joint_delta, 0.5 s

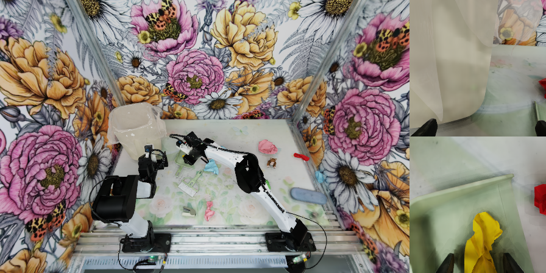R joints 45 152 134 -42 -6 -10, 424 154 20, 27 42 -87, 84 -54 0, 46. L joints 2 92 20 56 -2 -2, 395 319 113, 96 6 -27, 6 -100 2, 94. Camera -128 56 880, 64 0 -77, 0 -100 -1

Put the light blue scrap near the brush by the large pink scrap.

R500498501492502502501 L500500500500500500501
